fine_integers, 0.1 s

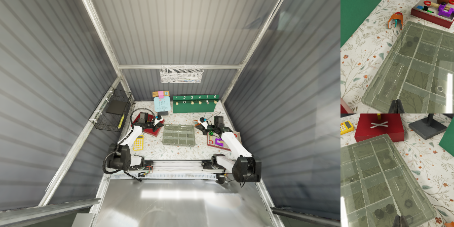R 260 -173 171, 40 78 -48, 89 -46 -2, 0. L 286 124 171, 25 -84 -48, -95 -30 2, 0. Camera -147 49 897, 61 1 -79, -1 -100 -2
26041,-17296,17067,-19855,-11887,-11645,0,28641,12417,17124,18384,-13317,10712,0

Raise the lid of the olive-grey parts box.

26215,-17438,16832,-19863,-11954,-11644,0,28892,12528,16864,18491,-13430,10613,0
